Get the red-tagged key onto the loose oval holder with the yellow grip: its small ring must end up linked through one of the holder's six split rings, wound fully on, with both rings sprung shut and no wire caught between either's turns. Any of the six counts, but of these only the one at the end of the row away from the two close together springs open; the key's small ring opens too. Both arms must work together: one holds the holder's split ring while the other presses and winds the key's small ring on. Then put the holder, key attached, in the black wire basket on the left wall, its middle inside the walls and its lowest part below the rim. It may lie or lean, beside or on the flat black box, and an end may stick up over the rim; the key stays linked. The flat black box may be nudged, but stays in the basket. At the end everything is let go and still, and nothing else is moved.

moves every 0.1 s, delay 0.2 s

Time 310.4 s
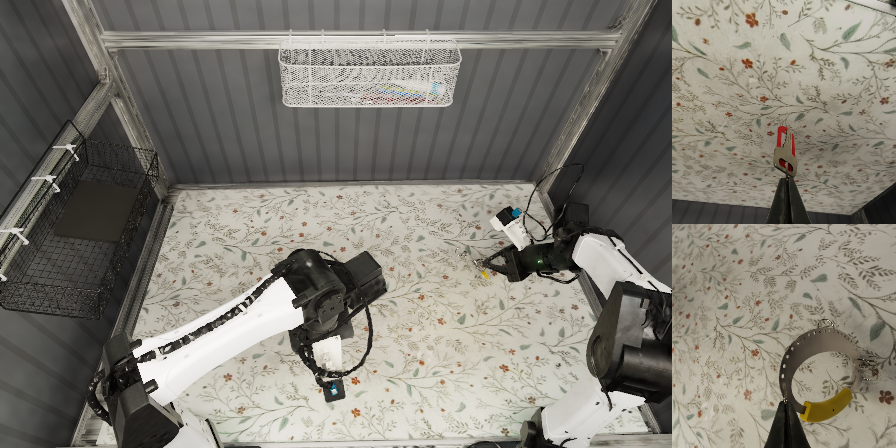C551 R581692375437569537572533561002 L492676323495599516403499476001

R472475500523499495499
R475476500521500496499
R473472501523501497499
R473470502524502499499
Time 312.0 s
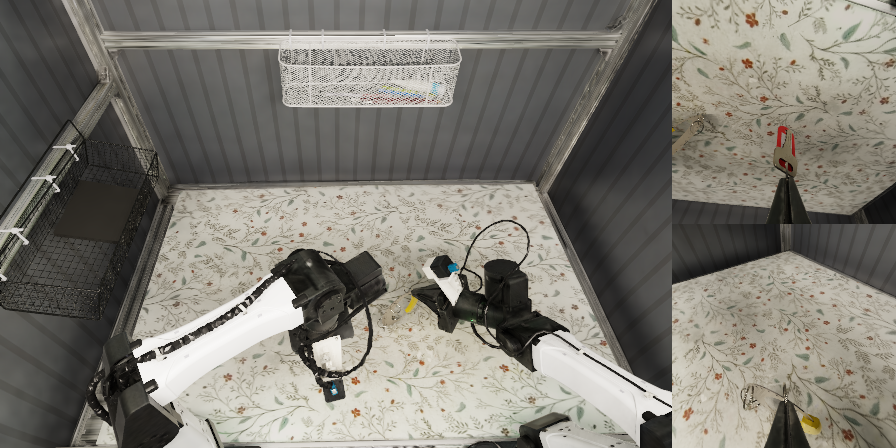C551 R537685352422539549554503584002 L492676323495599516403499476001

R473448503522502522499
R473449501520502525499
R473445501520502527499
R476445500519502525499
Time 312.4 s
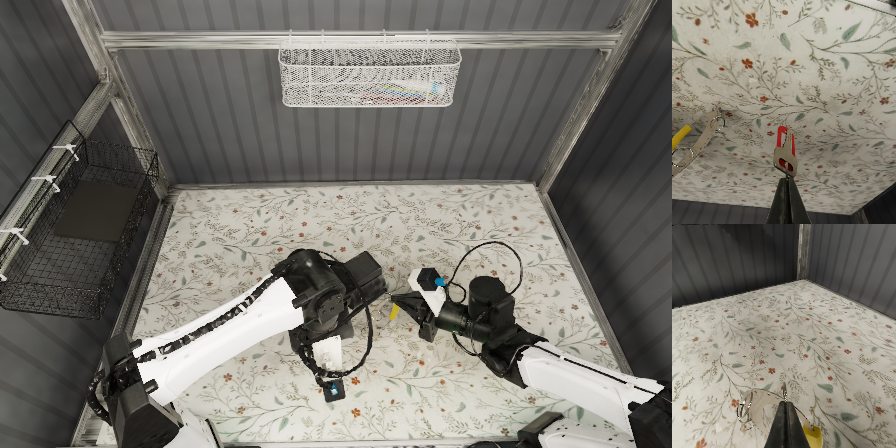C551 R527682348415524547548501587002 L492676323495599516403499476001

R480443500518502526499
R485441501518503526499
R486446500516503525499
R490449500514503523499
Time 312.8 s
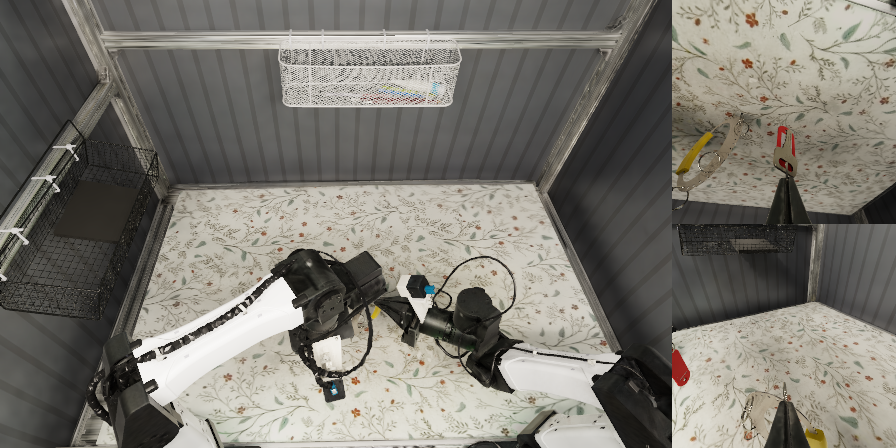C551 R517680345410510543544502590002 L492676323495599516403499476001

R494449501514504521499
R499451503513504519499
R500454503512504518499
R499456503510504517499
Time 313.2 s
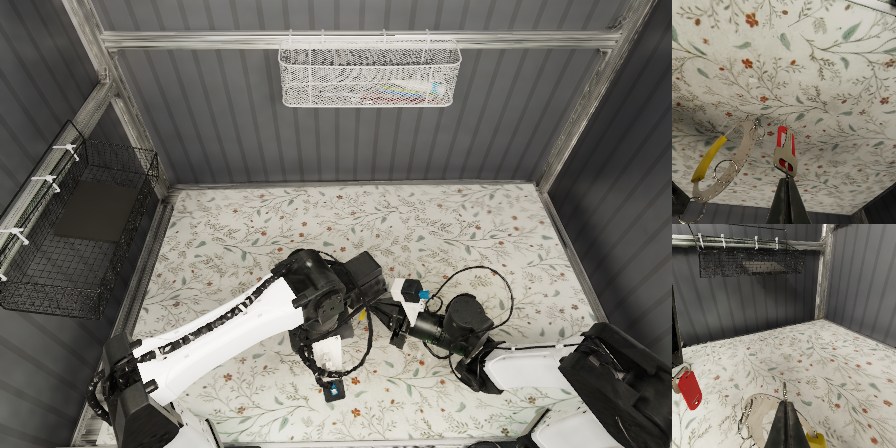C551 R512677344409499541541502591002 L492676323495599516403499476001

R497458501510503517499
R496458501510503517499
R497457502510504518499
R500456504510504517499
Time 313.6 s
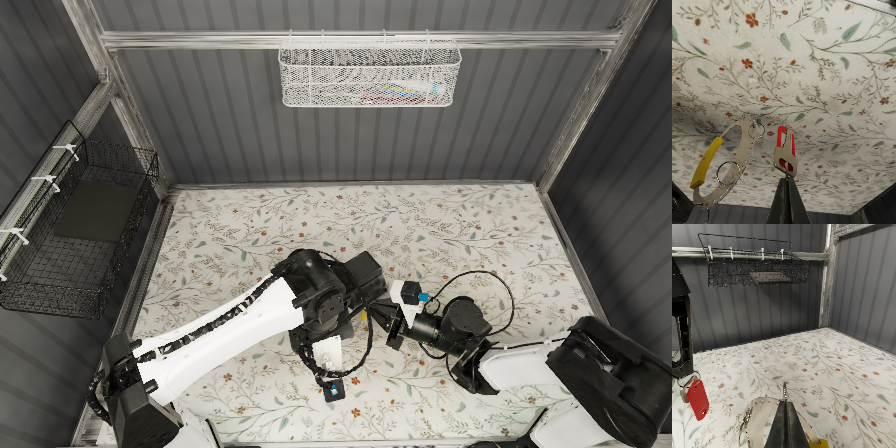C551 R510676342408494538538502592002 L492676323495599516403499476001

R502455505510505516499
R504455507509506515499
R504457507509506514499
R504458507509506514499
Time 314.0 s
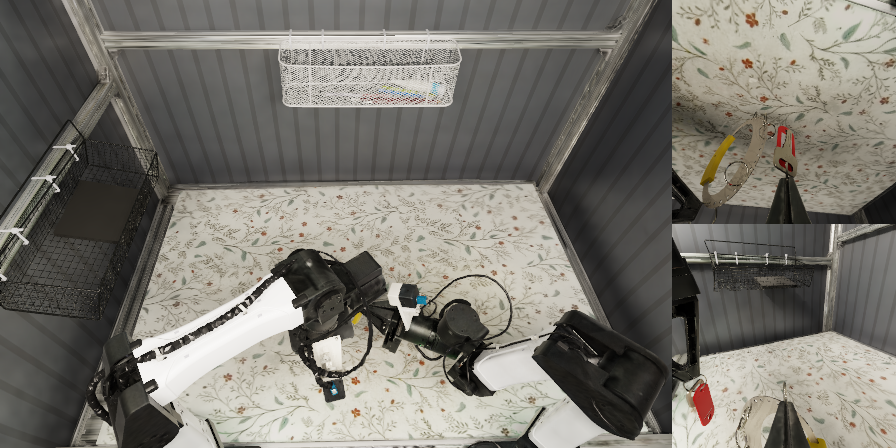C551 R509676341408492537537503593002 L492676323495599516403499476001

R504459506509505514499
R504461505509504513499
R504469503507503510499
R503478501505502507499
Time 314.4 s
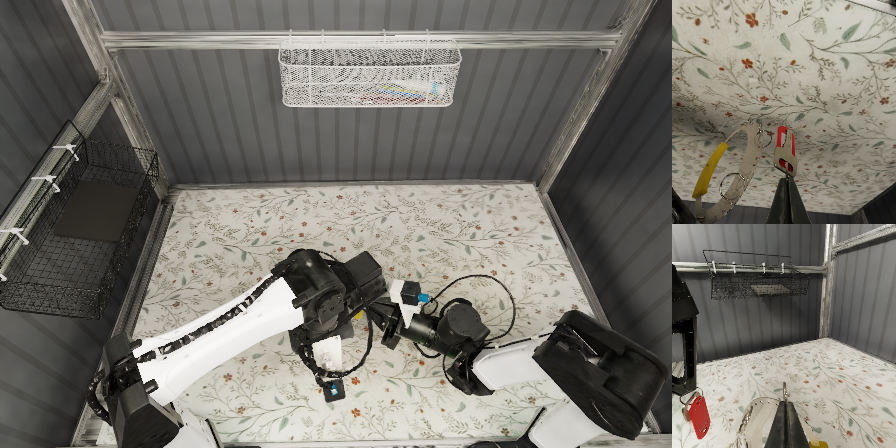C551 R509672343409486539539503592002 L492676323495599516403499476001

R503485499504501504499
R502490498503500503499
R501495499
hold
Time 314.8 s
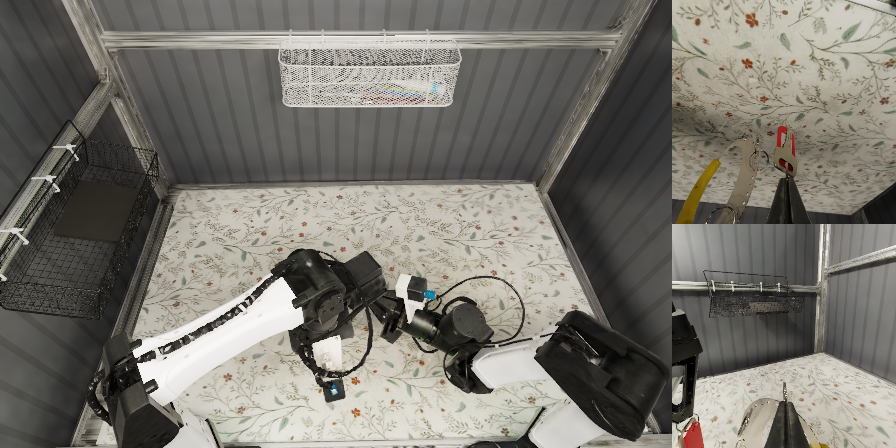C551 R509666343411478541542501591002 L492676323495599516403499476001

R499503500
R499503500
R499504500
R499504500
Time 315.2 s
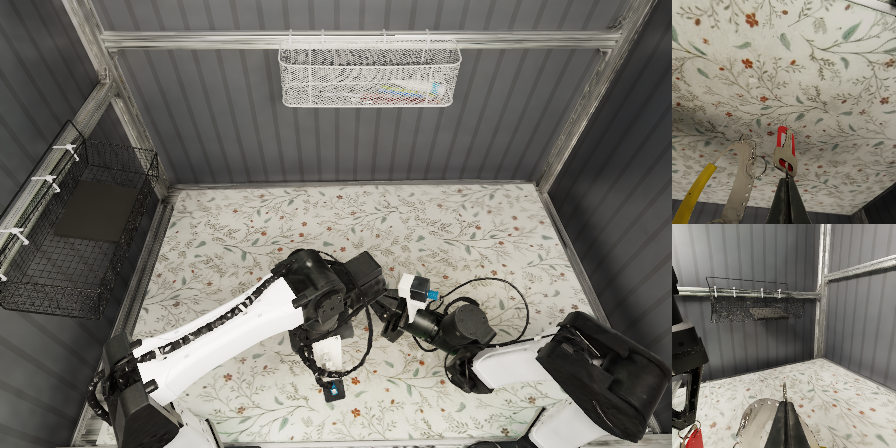C551 R510664343412476540542500591002 L492676323495599516403499476001

R499504500
R499503500
R499503500
R499503501
R499503501
R499503501
R499503501
R500504501
R499505498506499494499
R499507496513498490499
R499507494519496487499
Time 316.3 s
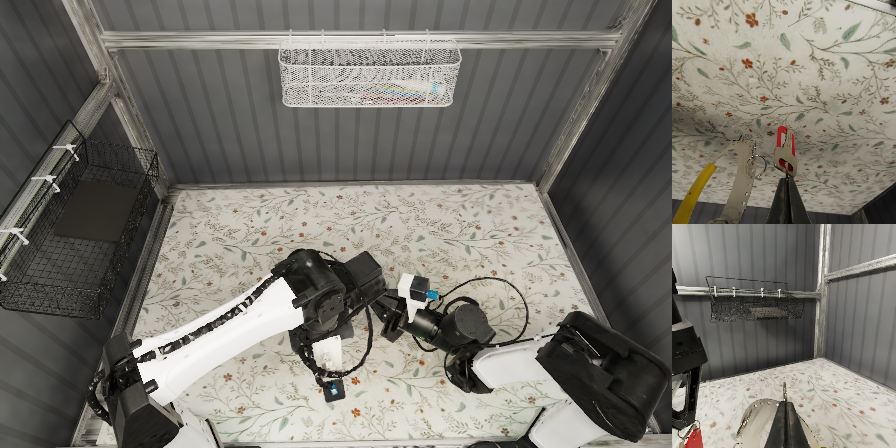C551 R510665343412477540541500591002 L492676323495599516403499476001

R500505493523495487499
R500503492526494487499
R500502490527494487499
R500502490528493488499
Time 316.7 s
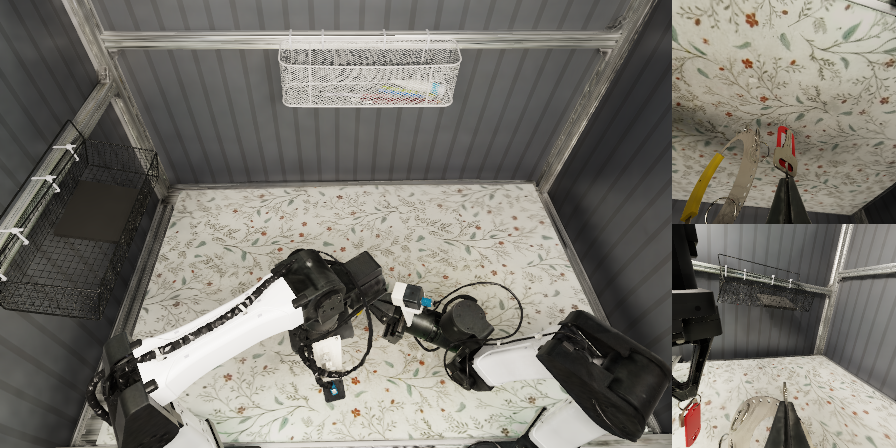C551 R509668342407482534536483591002 L492676323495599516403499476001

R501502489528493489499
R501502490529492490499
R501503489529491490499
R501503490529491491499
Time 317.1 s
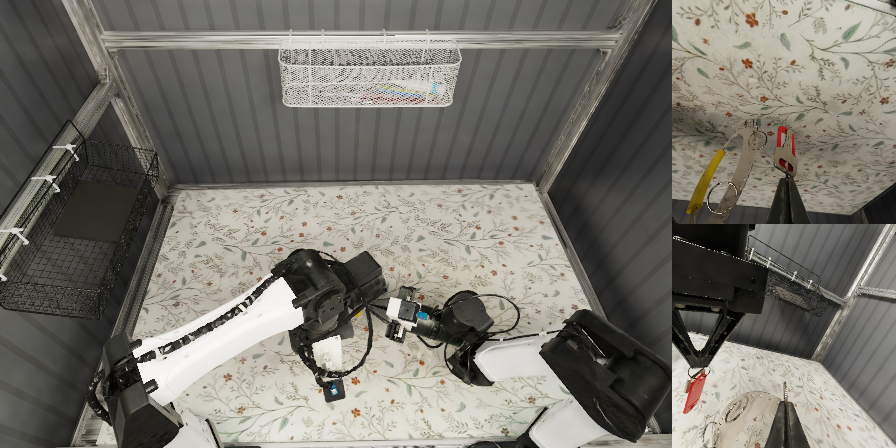C551 R508670339404487523527457586002 L492676323495599516403499476001

R501504489529491492499
R501505489528490493499
R502506489528490493499
R502507490528489494499
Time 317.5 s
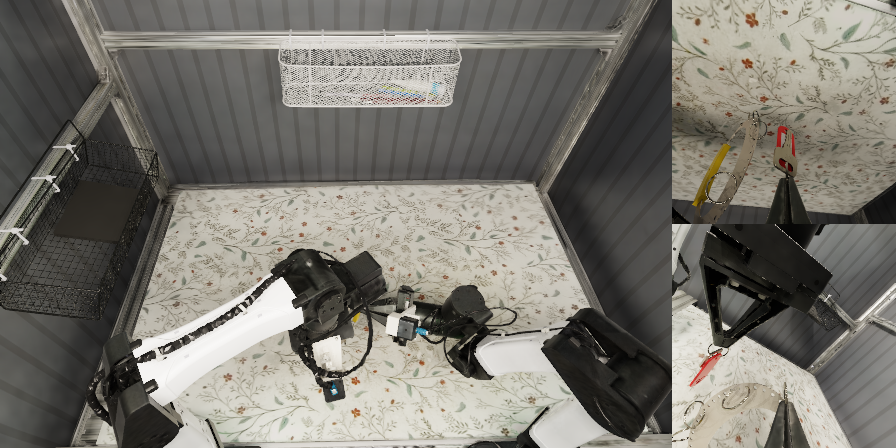C551 R508671337401491511515434573002 L492676323495599516403499476001

R502509490528489495499
R501510490527489496499
R501513490526489496499
R501514490526488497499
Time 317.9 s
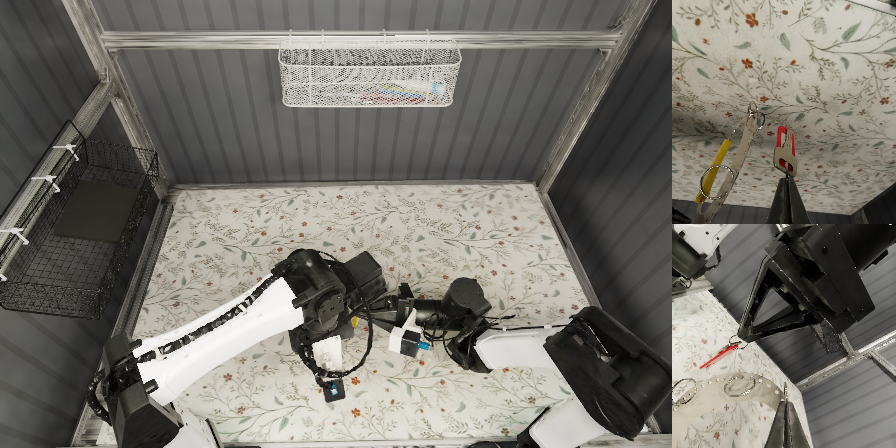C551 R507671334400494499505415553002 L492676323495599516403499476001

R502514490526488498499
R501514491525488499499
R500514490525489500499
R495512491525491502499
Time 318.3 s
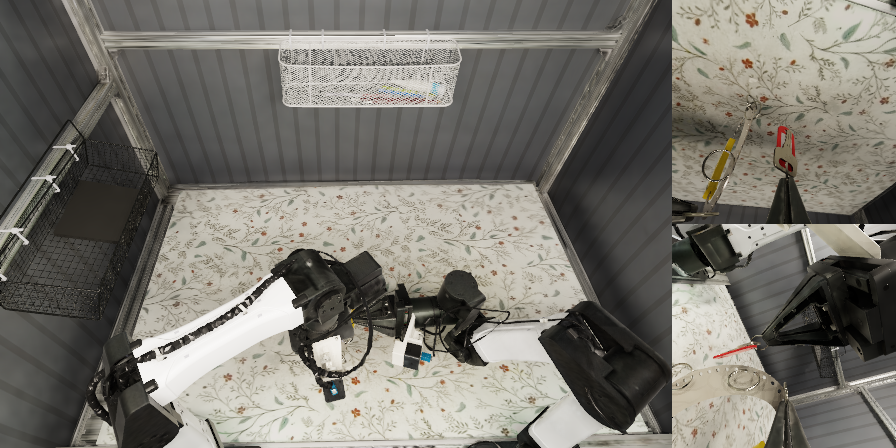C551 R507673332401497487499404529002 L492676323495599516403499476001

R491510491525494503499
R492509493518496502499
R491507493516497502499
R491506495514499501499
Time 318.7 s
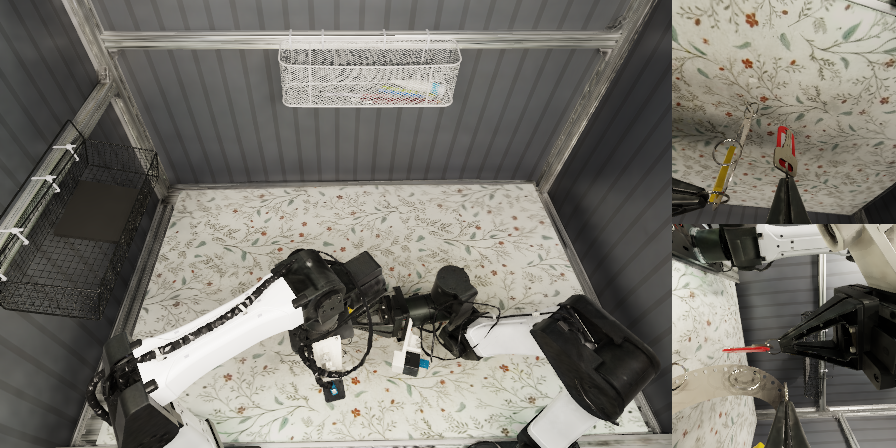C551 R505675330402499479500400504002 L492676323495599516403499476001

R490506496512500501499
R490506497511500501499
R493507499508501500499
R493507500508501500499
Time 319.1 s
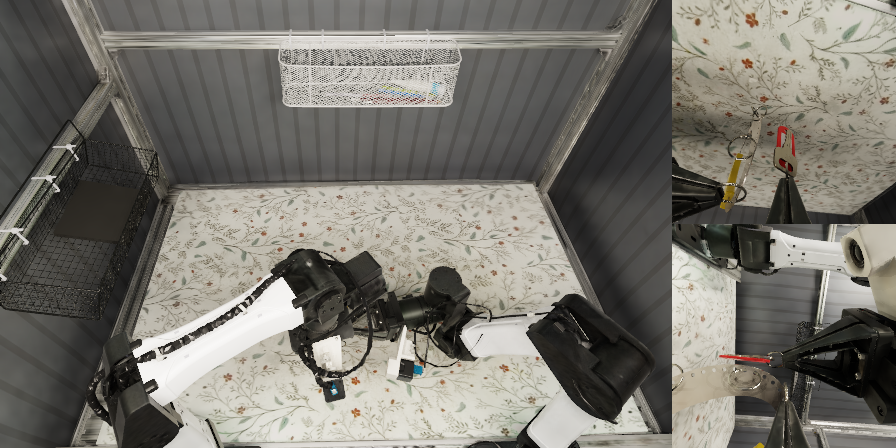C551 R502675328403499476504401489002 L492676323495599516403499476001

R492506499508501501499
R492506499507501500499
R495506499505501500499
R498504500503501500499
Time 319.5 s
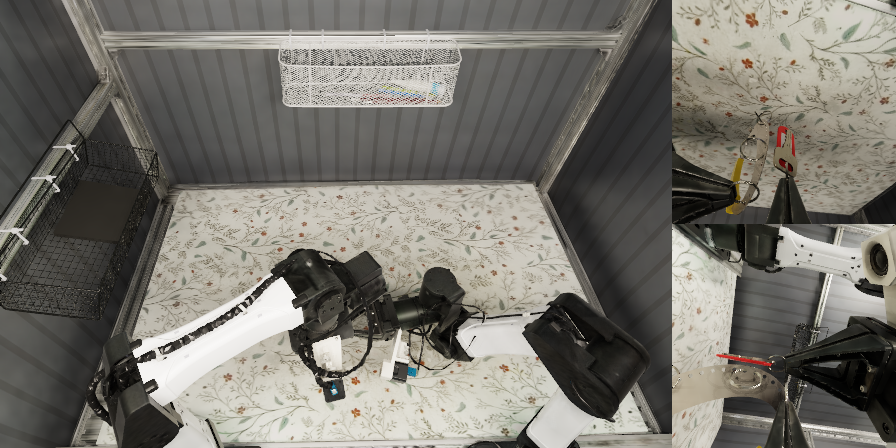C551 R500675328403500476505402480002 L492676323495599516403499476001

R499504501
R499504500
R499504500
R499503500
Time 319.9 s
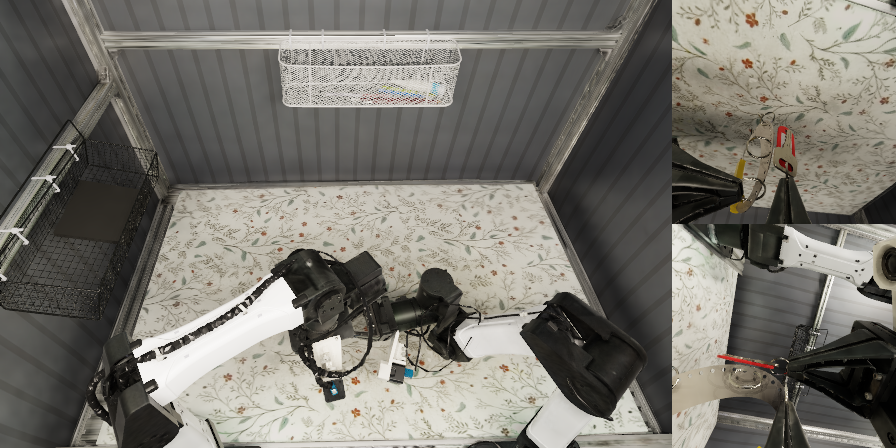C551 R499676328403500477506403477002 L492676323495599516403499476001

R499503500
R500502500
hold
hold
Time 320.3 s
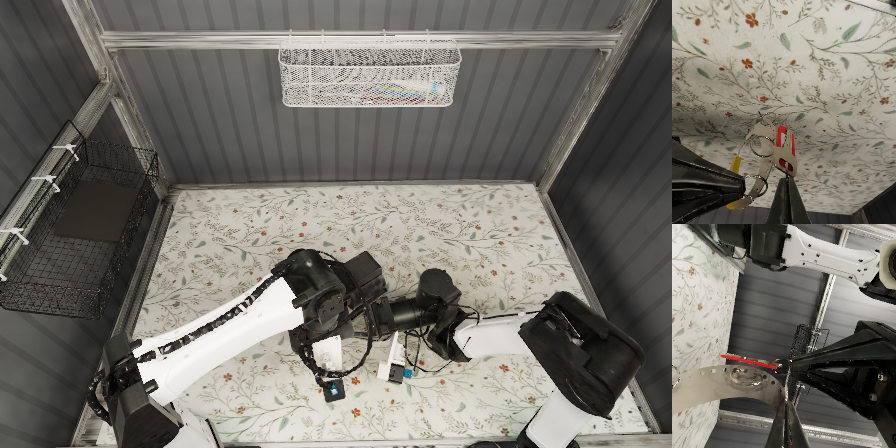C551 R499677328403500477505403476002 L492676323495599516403499476001

hold
hold
hold
hold
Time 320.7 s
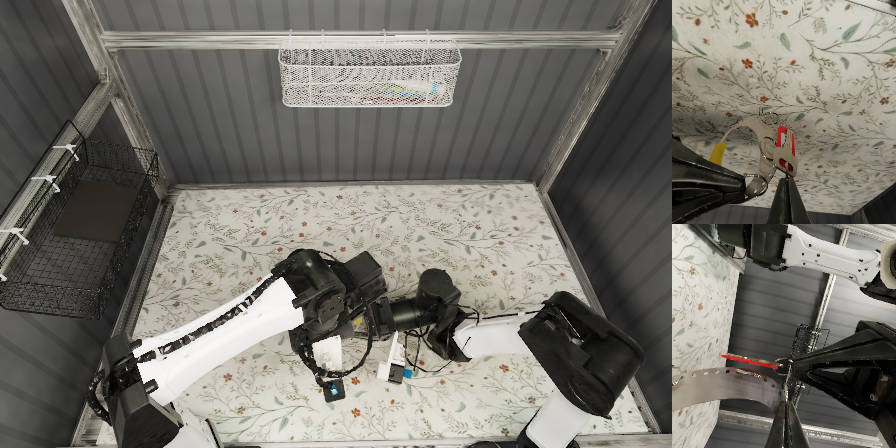C551 R499677328403500477505403476002 L492676323495599516403499476001

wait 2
R497500498498500499499
R495499496496500499499
R494499496496500499499
R494498498497501499499
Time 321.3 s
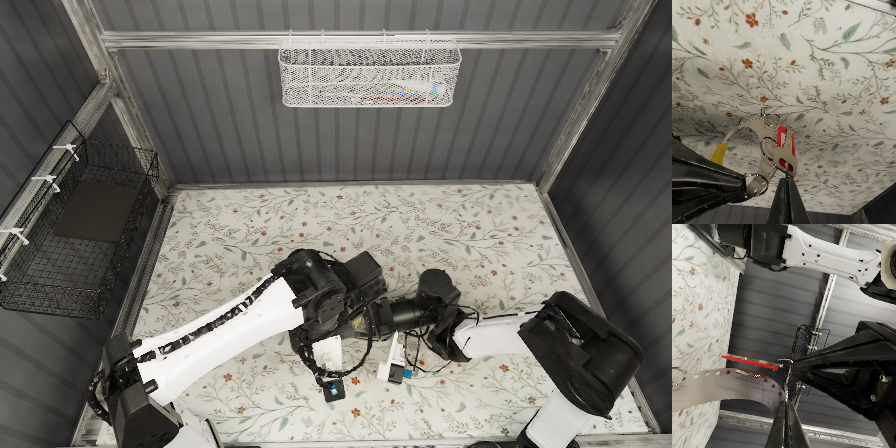C551 R499677328403501477505403476002 L492676323495599516403499476001

R495498500
R495496500
R495494499
R495493500
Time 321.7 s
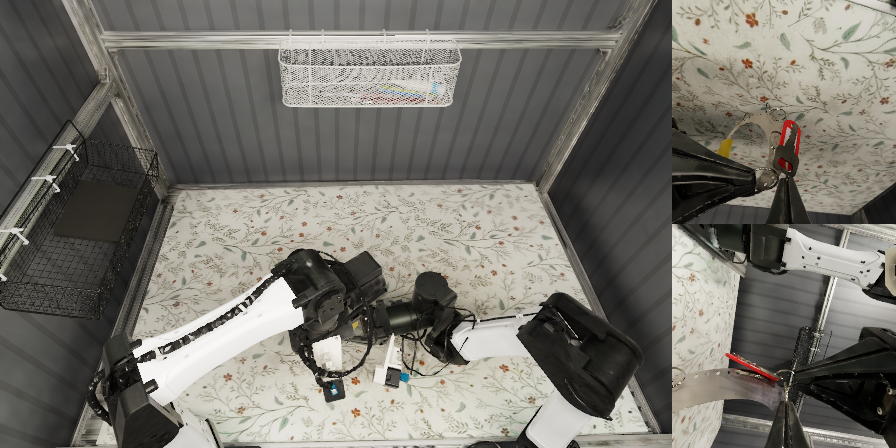C551 R497677326403501477504402479002 L492676323495599516403499476001

R496492499
R497492500
R498492500
R499493500
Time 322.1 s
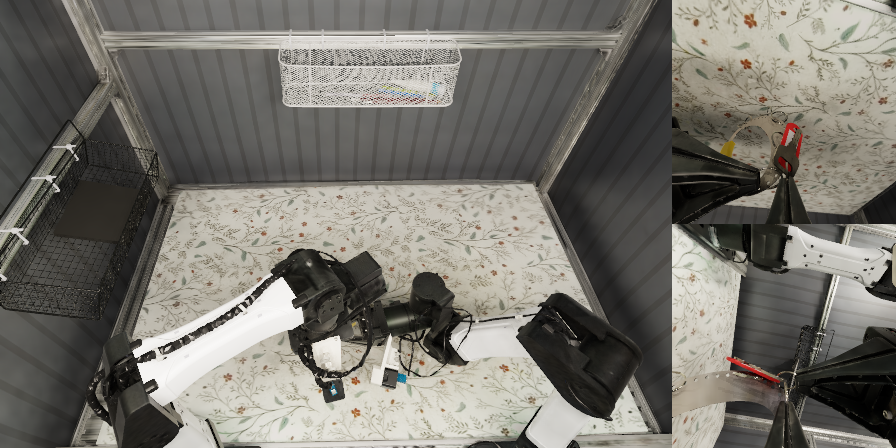C551 R496678326403502478503402479002 L492676323495599516403498476001

R499493499
R499493499
R499493499
R499493499
R500493499
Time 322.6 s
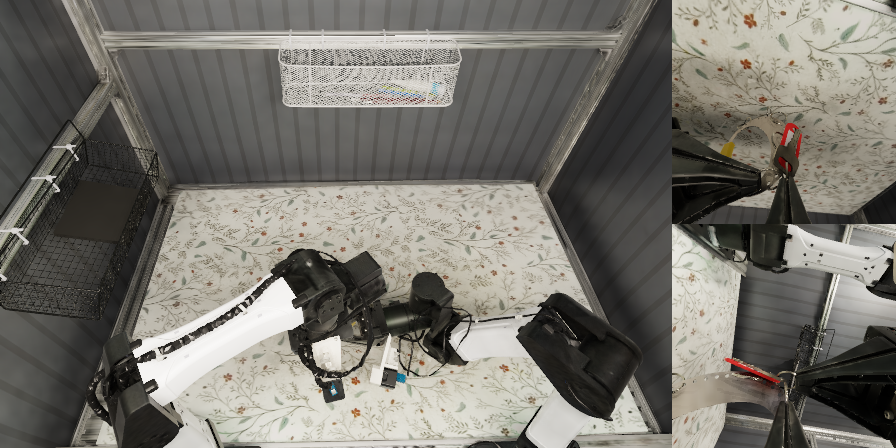C551 R496677326403502478503402480002 L492676323495599516403498476001

R500494499
R500495499
R500497500
R500497500
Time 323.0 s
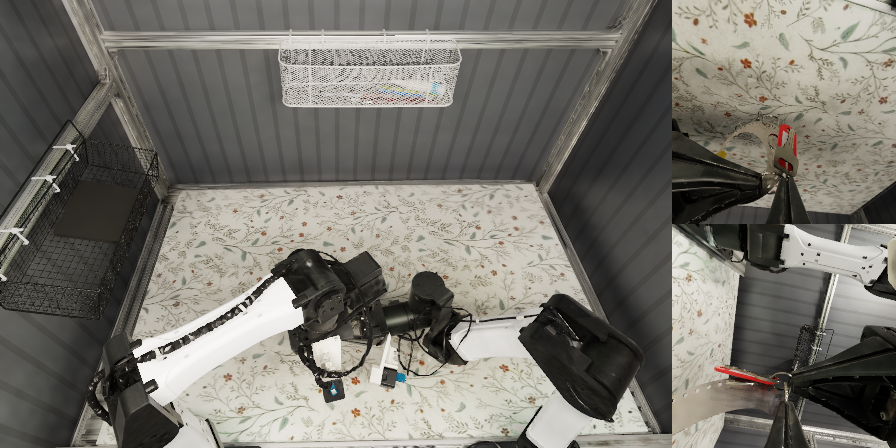C551 R496676326403502478503402480002 L492676323495599516403498476001

R500498500
R500498500
R500498500
hold
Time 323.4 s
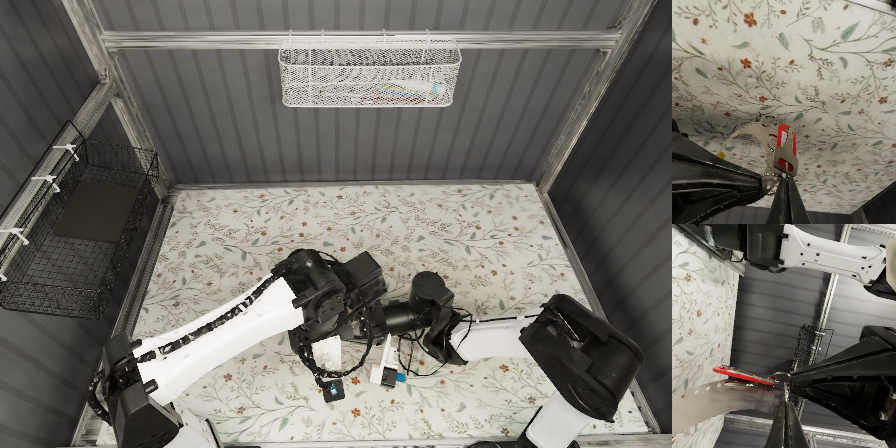C551 R496676326403502478503402480002 L492676323494599516403498476001

R500498500
hold
hold
hold
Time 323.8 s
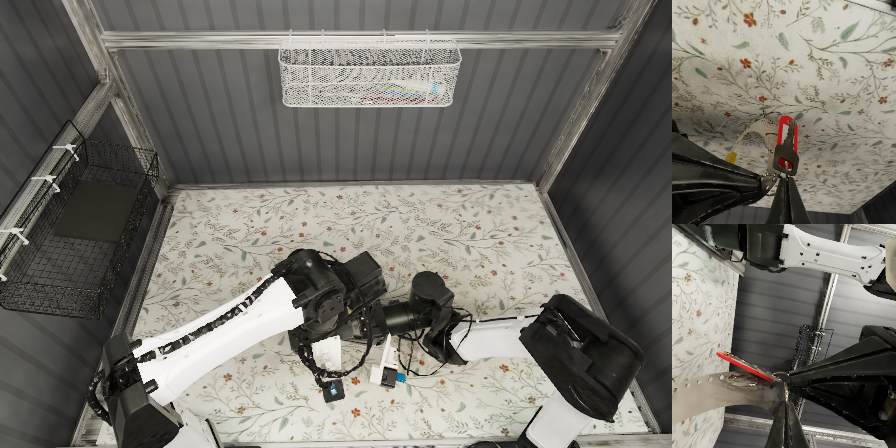C551 R496676326403502478503402480002 L492676323494599516403498476001

hold
hold
hold
hold
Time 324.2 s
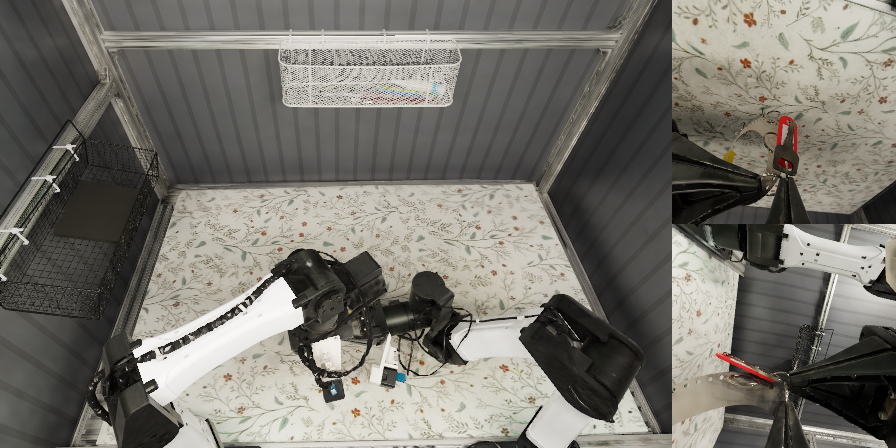C551 R496676326403501478503402480002 L492676323494599516403498476001

hold
hold
hold
hold
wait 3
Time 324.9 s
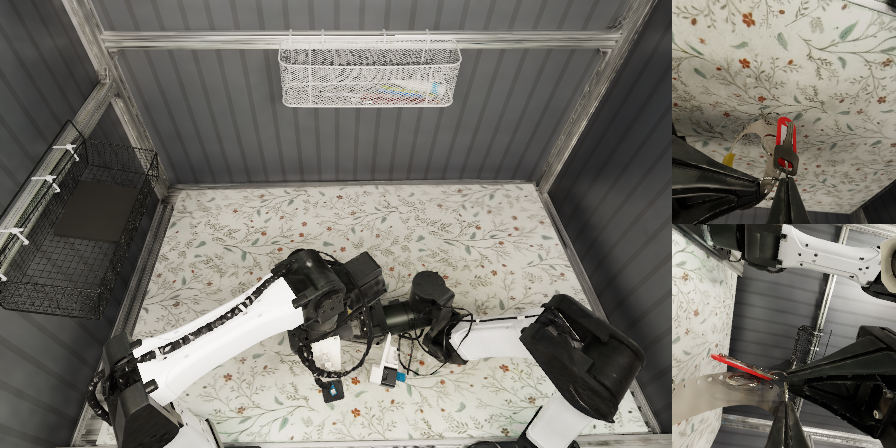C551 R496676326403501477504402479002 L491676323494599516403498476001

R500503501
R500506503
R500507503
R500507503
R500508503494500498499
R500508503488500497499
R500509503480500495499
R500510503475500493499
R500510503472500492499
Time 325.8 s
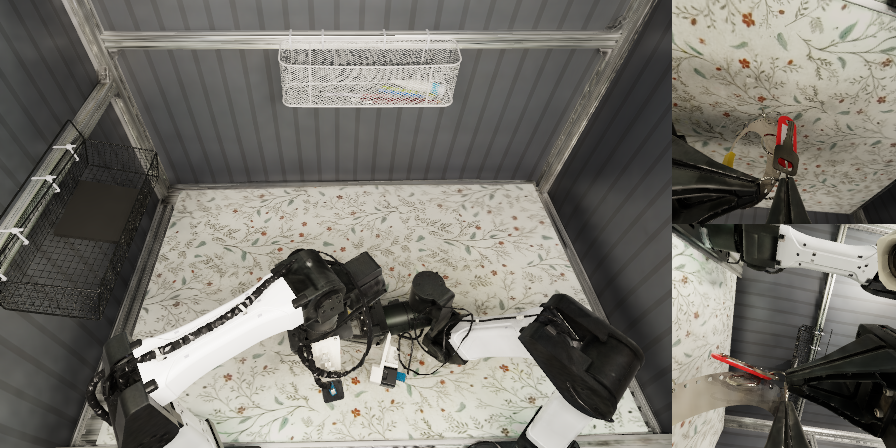C551 R496676326403501477503401484002 L491676323494599516403498476001

R500510503470500492499
R500510503470500492499
R501511503469500491499
R501511503469501491499
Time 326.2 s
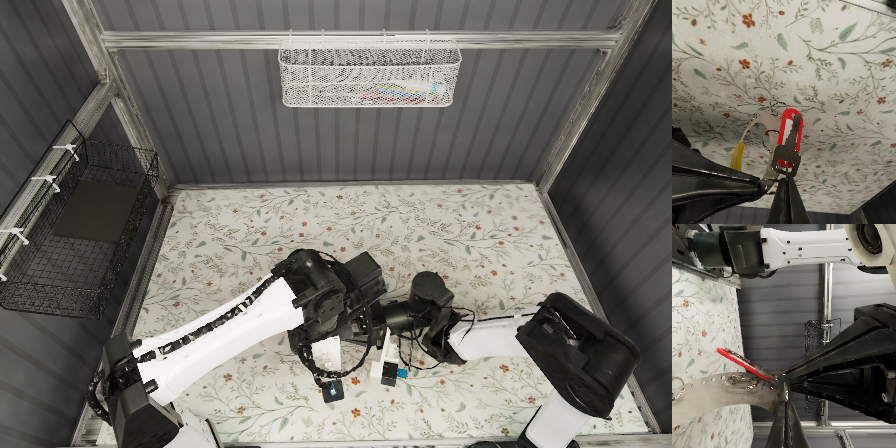C551 R495676326403500477499400504002 L491676323494599516403498476001

R501511502469501491499
R501510502476501493499
R501510502484501495499
R501510502490501497499
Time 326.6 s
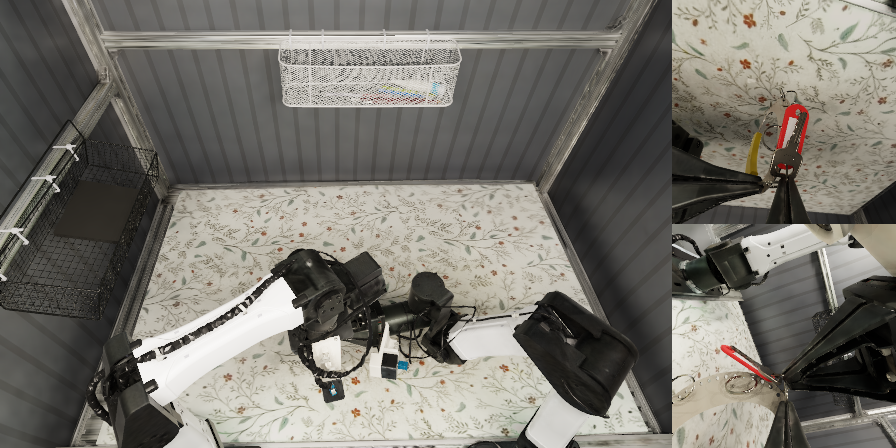C551 R495677326403500477492406532002 L491676323494599515403498476001

R501510502493501497499
R501509502495501498499
R501509502496501498499
R501509502497501498499
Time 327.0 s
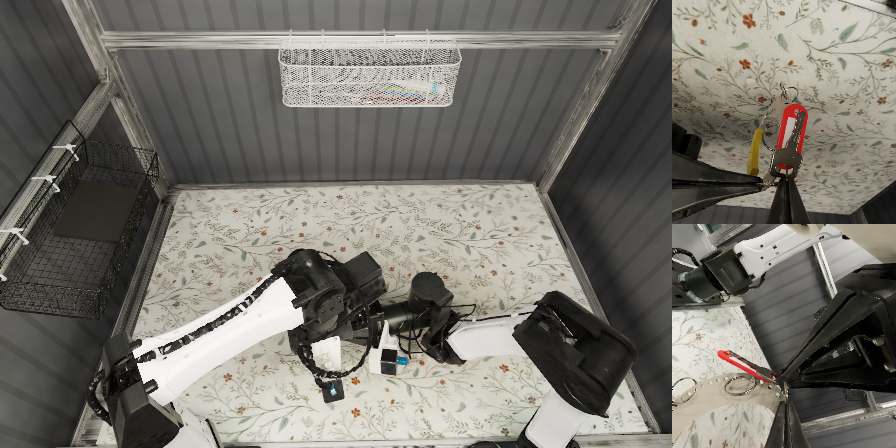C551 R495677326403500477490409540002 L491676323494599515403498476001

R501509501497501498499
R501509501497501498499
R501509501497501497499
R501508501497501497499
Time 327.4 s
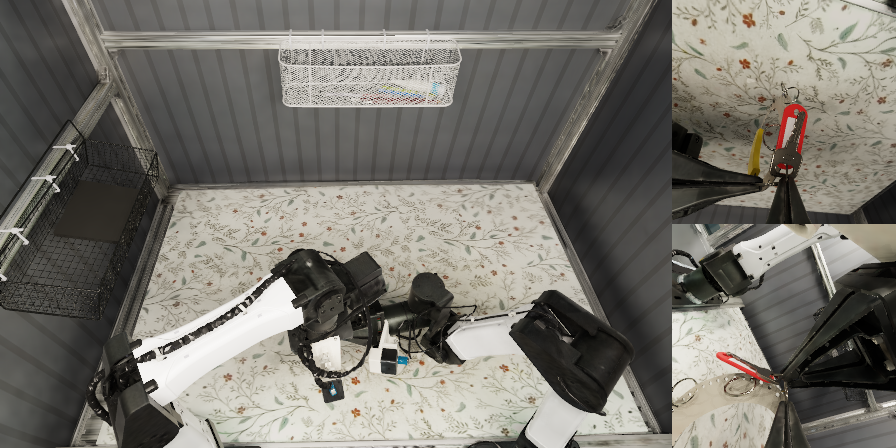C551 R495677326403499476491409540002 L491676323494599516403498476001

R501508500497500497499
R501508500497500497499
R501508500497500497499
R500508499497500497499
R500508499498500497499
R500508499498500497499
R501507500498500497499
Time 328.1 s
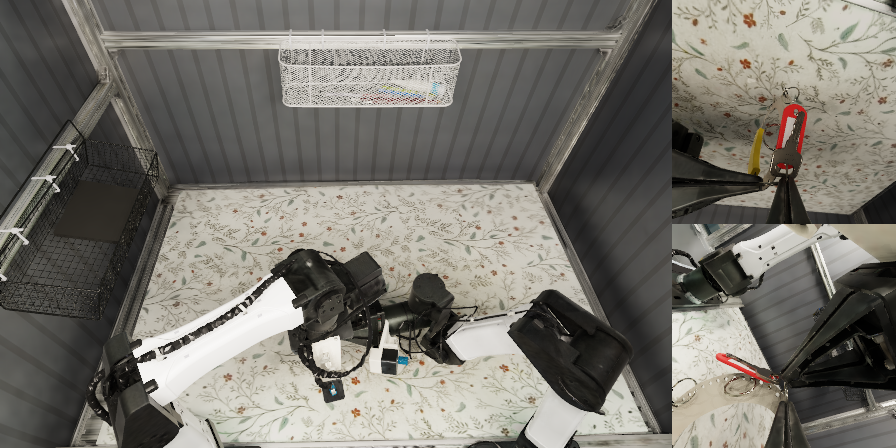C551 R495677326403499476491409540002 L491676323494599516403498476001

hold
R499497501
R499494500503500503499
R499491500504500504499 L497499498
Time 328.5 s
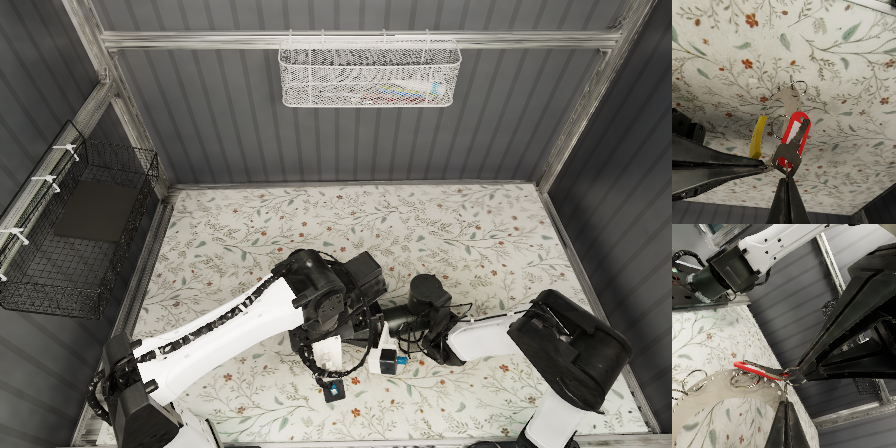C551 R496681327403503477487412545002 L492676323495599516403499476001

R499490500504500504499 L494500497
R499490500504500504499 L493500497499500503499
R499491500504500504499 L493500497499500503499
R499491500504500504499 L493500496499500503499
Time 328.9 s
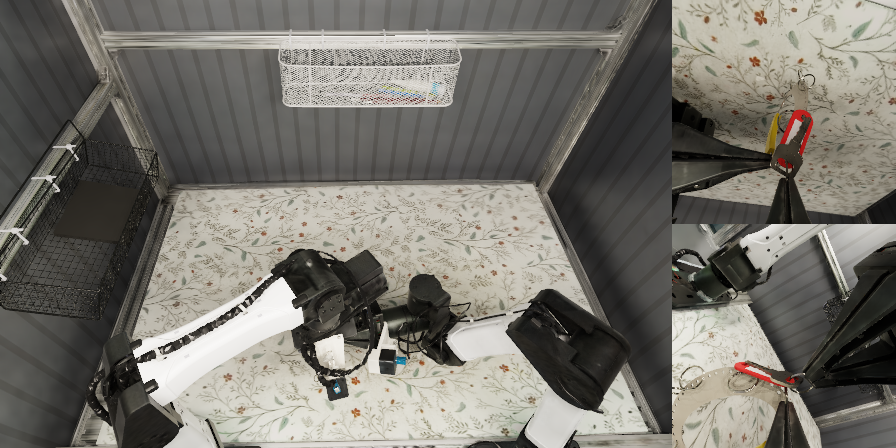C551 R496681327403503478487412546002 L494676324498598517403502476001

R499492500503500503499 L494500496499500503499
R500492500502500503499 L495500496
R500493501 L496500496
R500495502 L497501496
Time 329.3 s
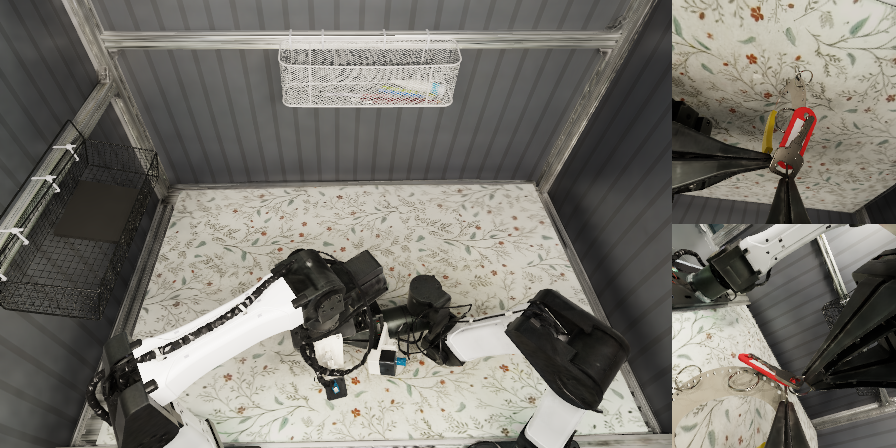C551 R496680326403502477488411544002 L493676325496598518403501476001

R500497503 L498501496
R500499502 L498501496
R500499502 L498501496
R500499502 L498501496
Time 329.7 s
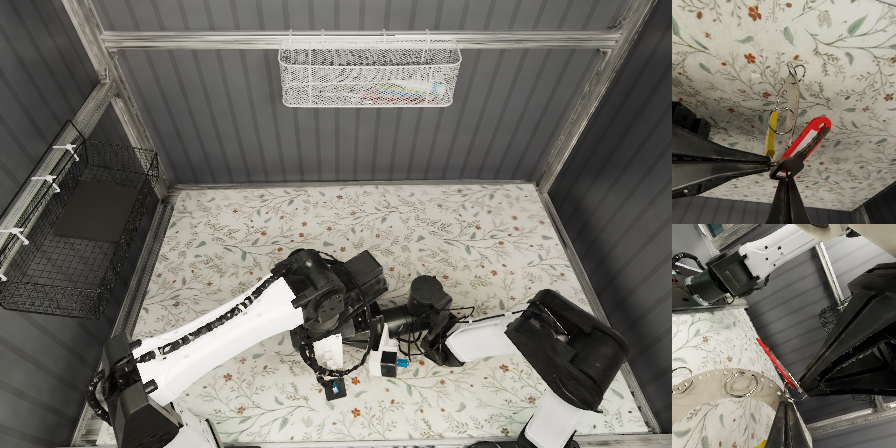C551 R495679325403500476489410542002 L492675324496598518403500476001

R500500502 L498501497
R500500503 L498501497
R500500503 L498501497
R500500503 L498501497
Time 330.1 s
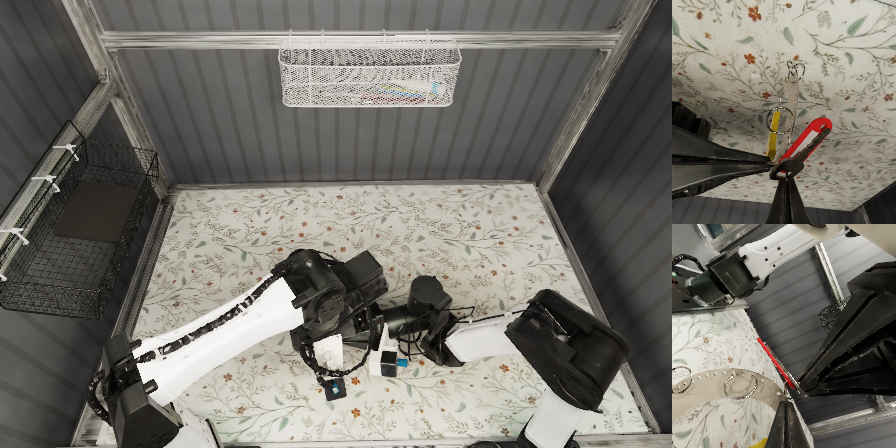C551 R495679325403500475489410543002 L492675324496598518403500476001

R500500502 L498501497
R500500502 L498501497
R500500502 L498501497
R501503501 L498501497
R501507499 L498501497
R501509498 L498501498
R501512497 L498501498
R502512498 L498501499
R503512499
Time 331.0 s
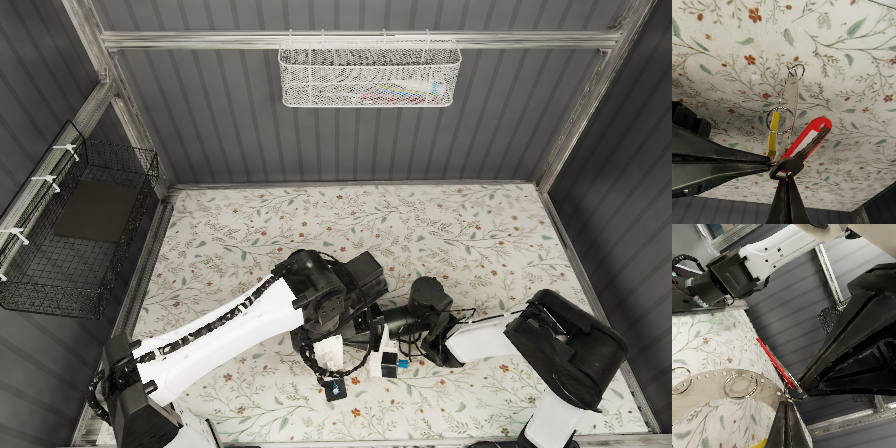C551 R496679325403500475490410542002 L492675324496598518403500476001

R506511501499501498499
R509511502498501497499 L498500501
R512510504498501497499 L498500502
R516509505498501497499 L498500502
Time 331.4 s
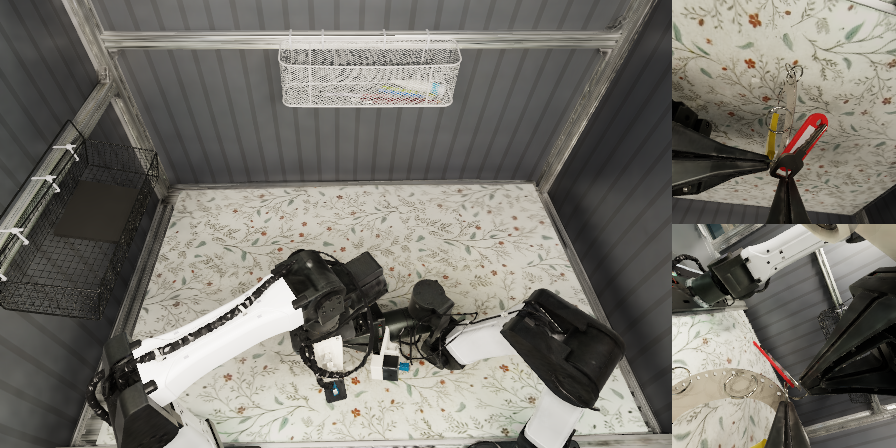C551 R496680324403499475491409541002 L493676323496599516403500476001

R514505506505501499499 L497500501
R510498507513501501499 L496500501
R503495498519497503499 L507497509504500496499
R500496495522495502499 L513497513506500494499
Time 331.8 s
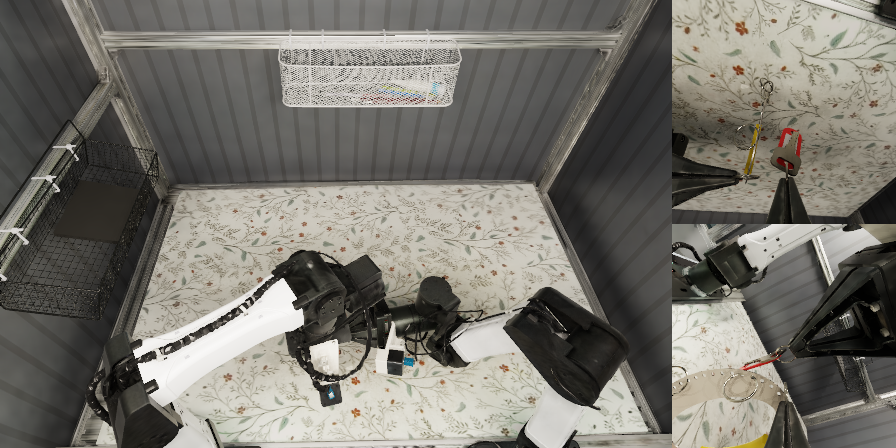C551 R499680329402499480493408539002 L489676321491599512403494476001

R498500493523495502499 L514497512506500493499
R499504490523495501499 L514497511506500494499
R499506488523495501499 L511497510505500495499
R498507487523495501499 L508497507503500496499
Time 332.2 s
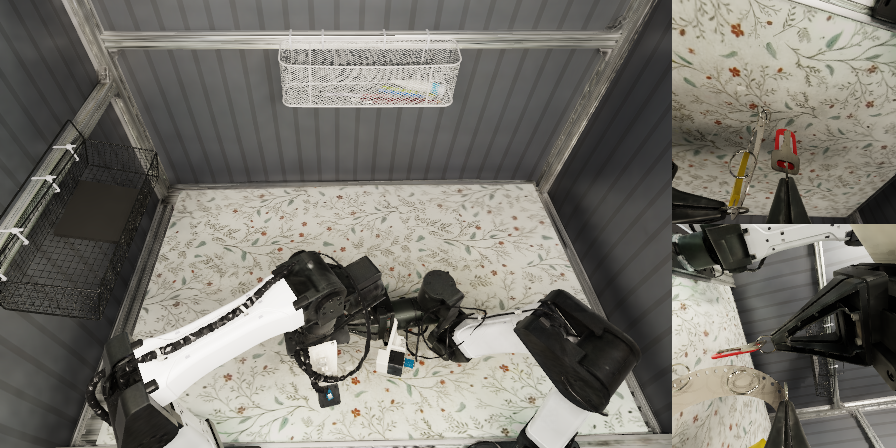C551 R499675330402497481499401516002 L490677321491599513403494476001

R497506487524495502499 L505497505502500498499
R496505487525495502499 L503497503
R496506487518495501499 L501497501
R497506487510494499499 L500499501
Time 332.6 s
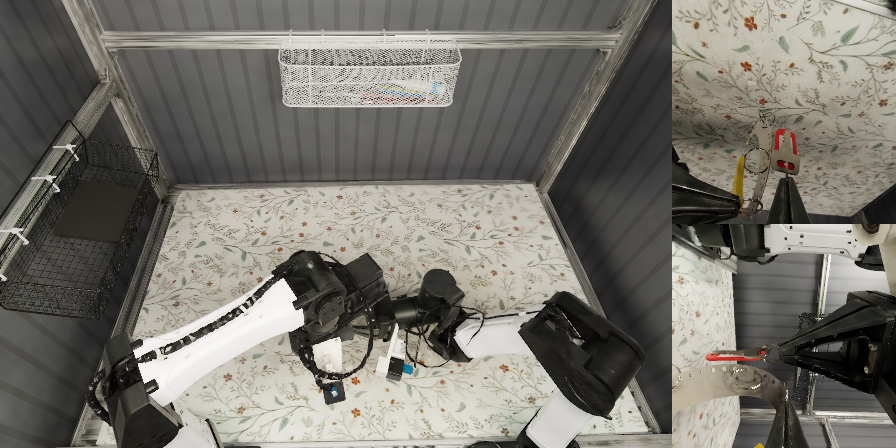C551 R499675330402498481503400492002 L492676323495599515403499476001

R498507487504494498499
R498507488501494497499
R498507488500494497499
R498507488499494497499
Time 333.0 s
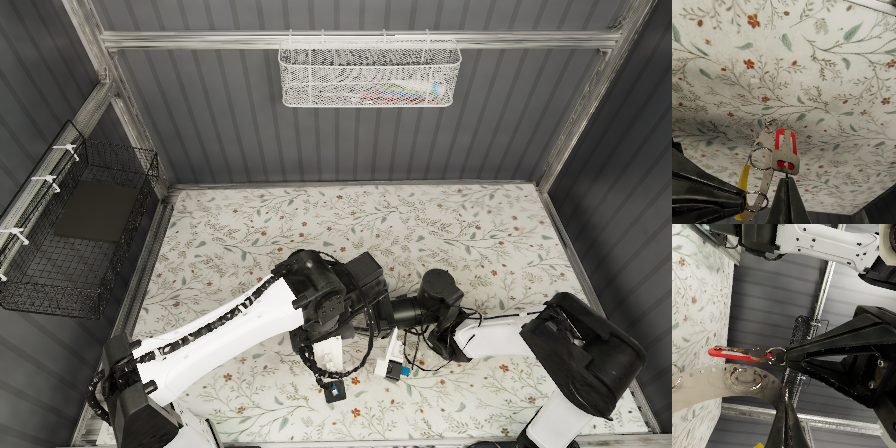C551 R499675330402498482506402479002 L492676323496599516403500476001

R499506489498495497499
R500505491498496498499
R500503494499497498499
R500502496
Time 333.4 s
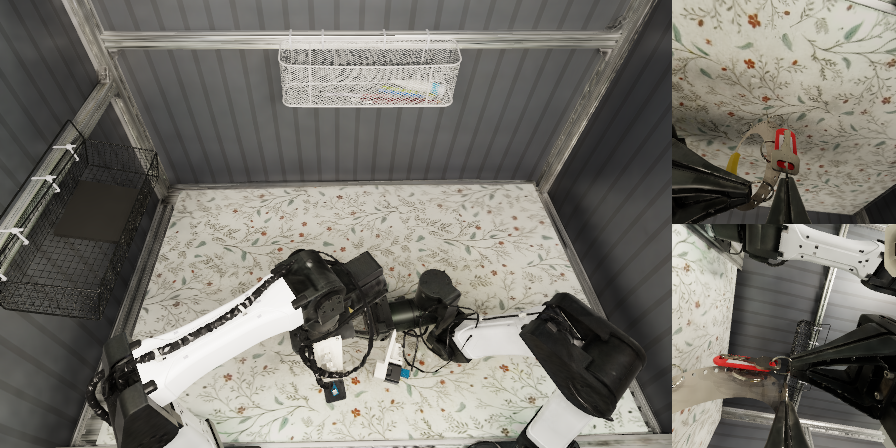C551 R498676329402500480505402479002 L492675323496599516403500477001

R500501498
hold
hold
hold
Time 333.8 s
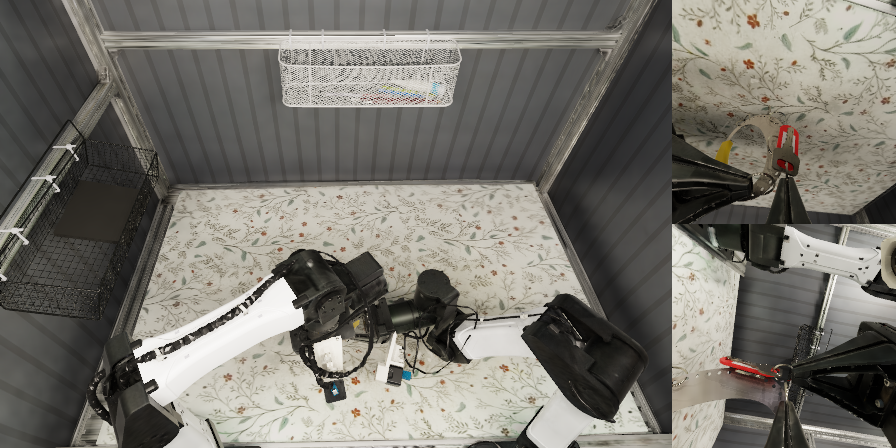C551 R498677327403501477503402480002 L492676323495599516403499477001

hold
R499499499495501500499
R497498498491501498499
R496499498489501498499
R495499500489501498499
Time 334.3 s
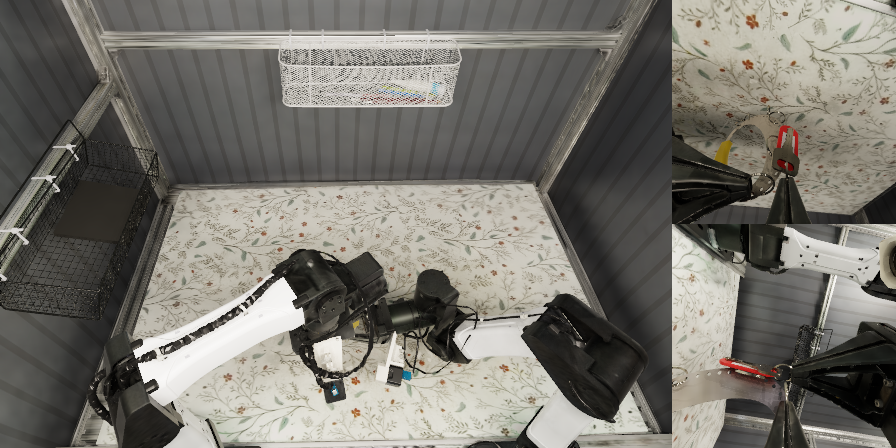C551 R498676327403501477503402481002 L492676323495599516403499477001

R496499501491502498499
R496499502493502499499
R496500503495502499499
R496500503497502500499
